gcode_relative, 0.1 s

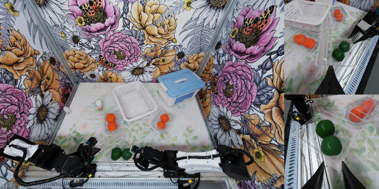R 71 -37 62, 26 75 -61, 94 -33 0, 41. L 72 164 165, 49 -59 -64, -77 -64 0, 0. Camera -123 -68 867, 64 -1 -76, 0 -100 1

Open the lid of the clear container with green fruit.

T1 G91 G1 X0.1 Y0.8 Z1.6 A0.6 B-0.2 C0.0 S39.8
